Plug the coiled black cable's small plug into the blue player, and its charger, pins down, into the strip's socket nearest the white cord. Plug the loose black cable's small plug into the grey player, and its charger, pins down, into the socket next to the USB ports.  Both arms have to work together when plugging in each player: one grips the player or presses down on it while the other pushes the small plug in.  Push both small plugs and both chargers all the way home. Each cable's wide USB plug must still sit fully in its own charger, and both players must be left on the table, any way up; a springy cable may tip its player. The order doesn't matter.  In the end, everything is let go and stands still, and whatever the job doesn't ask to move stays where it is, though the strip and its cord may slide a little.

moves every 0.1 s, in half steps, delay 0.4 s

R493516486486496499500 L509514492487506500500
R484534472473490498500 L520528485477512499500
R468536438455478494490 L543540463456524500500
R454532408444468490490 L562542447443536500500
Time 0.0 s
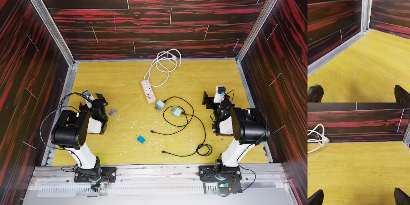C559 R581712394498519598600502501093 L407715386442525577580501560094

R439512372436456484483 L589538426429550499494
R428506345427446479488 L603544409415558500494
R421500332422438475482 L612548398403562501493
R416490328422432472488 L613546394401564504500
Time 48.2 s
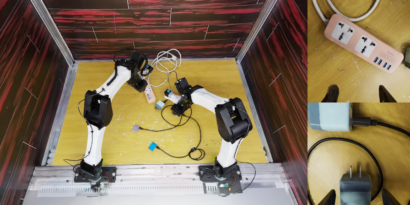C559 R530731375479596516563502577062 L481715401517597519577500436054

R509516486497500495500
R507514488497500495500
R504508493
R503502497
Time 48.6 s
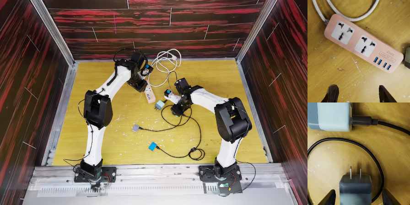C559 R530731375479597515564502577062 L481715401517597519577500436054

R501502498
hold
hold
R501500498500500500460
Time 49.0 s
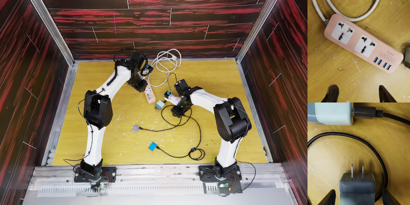C559 R531733373481597514564501577062 L481715401517597519577500436054

R501500498500500500460
R501500498500500500460
R501500498500500500460
R501500498500500500460
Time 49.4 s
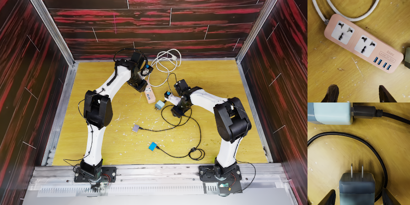C559 R531733373481597514564501577053 L481715401517597519577500436054

R501500498500500500460
hold
hold
hold
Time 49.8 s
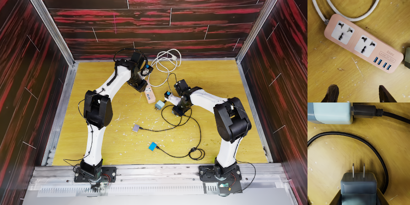C559 R531733373481597514564501577040 L481715401517597519577500436054

hold
R501490493498500499490
R503482487495500496490
R491456482
R481430479
R453428472503500500490
R429432476510502503490
R418444474512502505490
R433454487511504506490
R436464489509506508490
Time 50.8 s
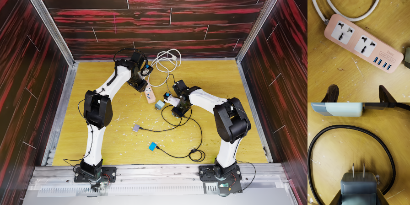C559 R530731369484598510563503577040 L481715401517597519577500436054

R434472492511508509490
R430478491511506509490
R436478499510504510490
R450490508510506510490
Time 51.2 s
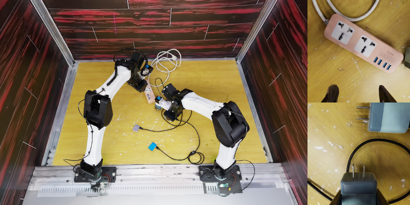C559 R519728362484598510561501579040 L481715401517597519577500436054

R460502514508506509490
R463508514506506508490
R467510506505502507490
R478512505
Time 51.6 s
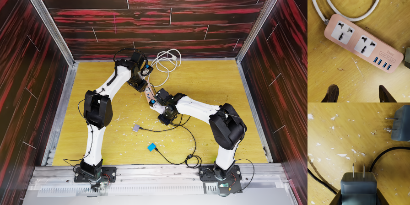C559 R511727357483598512561501579040 L481715401517597519577500436054

R486510507503502503490
R489510507
R489508507
R489510507
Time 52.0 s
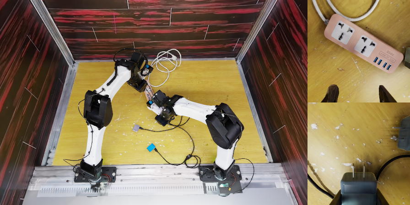C559 R508730357482597514562501578040 L481715401517597519577500436054

R488510508
R487506513
R487500513
R488500511502500501516
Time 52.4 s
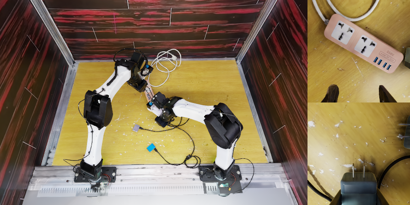C559 R508732356482598513563501578040 L481715401517597519577500436054

R491500508502500501516
R491500508502500501515
R490496510
R490494510
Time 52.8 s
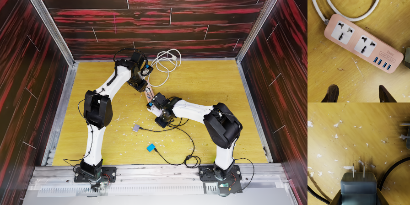C559 R508733357482597514563501578040 L481715401517597519577500436054

R490492510
R490490510
R492492506
R495496503
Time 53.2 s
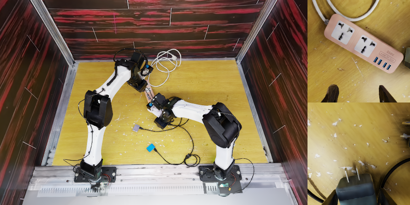C559 R508734356483598513563501578055 L481715401517597519577500436054

hold
hold
hold
R507490495497500497500
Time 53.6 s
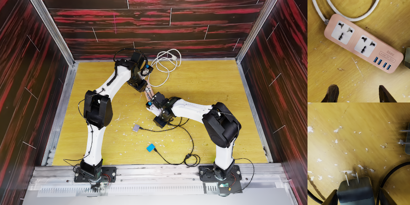C559 R507733358481597514563501578055 L481715401517597519577500436054

R512482489495500496500
R515454481488498498500
R519432474484494500500
R532416505472478516505
R545410534461462532505
R567420576460448552508
